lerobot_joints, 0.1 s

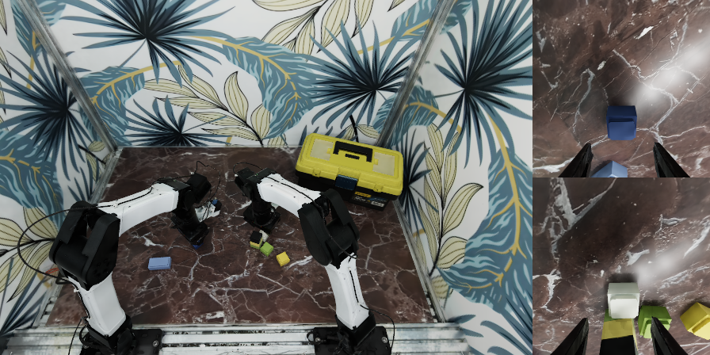R joints 36 121 94 -63 1 70, 323 -68 51, -2 -1 -100, -56 -83 2, 55. L joints -28 106 73 -57 -1 17, 295 152 55, -1 1 -100, -71 -70 0, 57. Camera -125 -67 881, 62 -2 -78, -1 -100 1
{"right_j1.pos": 35.6, "right_j2.pos": 121.5, "right_j3.pos": 94.2, "right_j4.pos": -63.3, "right_j5.pos": 1.0, "right_j6.pos": 69.6, "right_grip.pos": 59, "left_j1.pos": -27.9, "left_j2.pos": 106.2, "left_j3.pos": 73.0, "left_j4.pos": -56.6, "left_j5.pos": -0.6, "left_j6.pos": 17.0, "left_grip.pos": 61}

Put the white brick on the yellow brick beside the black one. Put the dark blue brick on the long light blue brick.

{"right_j1.pos": 35.4, "right_j2.pos": 121.8, "right_j3.pos": 92.9, "right_j4.pos": -61.6, "right_j5.pos": 1.0, "right_j6.pos": 69.1, "right_grip.pos": 60, "left_j1.pos": -27.7, "left_j2.pos": 106.8, "left_j3.pos": 71.3, "left_j4.pos": -54.4, "left_j5.pos": -0.5, "left_j6.pos": 17.1, "left_grip.pos": 62}
